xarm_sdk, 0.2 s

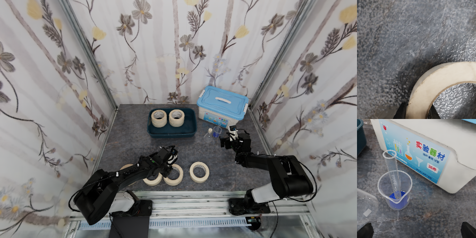R 384 -264 97, 88 12 -46, 17 -98 8, 95. L 204 125 43, 30 -29 -91, -69 -72 0, 23. Camera -125 72 903, 63 -2 -77, -2 -100 0
right.set_servo_cartesian([384.4, -263.7, 97.3, 170.6, -62.0, 18.1])
right.set_gripper_position(850)
left.set_servo_cartesian([203.7, 124.8, 43.0, 179.9, -24.2, -43.7])
left.set_gripper_position(203)

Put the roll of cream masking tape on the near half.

right.set_servo_cartesian([384.4, -263.6, 97.4, 170.6, -62.0, 18.1])
left.set_servo_cartesian([213.6, 115.2, 37.8, 180.3, -28.8, -43.5])
left.set_gripper_position(0)
